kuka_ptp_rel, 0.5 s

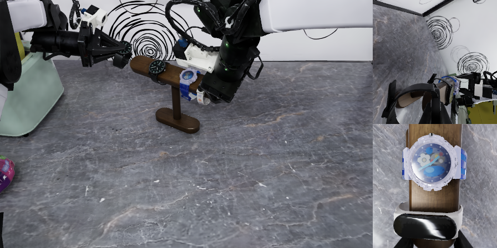R joints 37 104 84 -42 9 -29, 373 -57 146, 46 13 -88, 81 -47 35, 45. L joints 5 144 127 -65 80 18, 512 185 173, 11 -98 -18, -41 -21 89, 9. Camera -198 -20 541, 76 5 -65, 5 -100 -2

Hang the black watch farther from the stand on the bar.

R: GRIP(39.1)
L: PTP_REL {A1 -0.88, A2 3.96, A3 6.18, A4 -10.20, A5 1.19, A6 7.75}
L: GRIP(3.1)
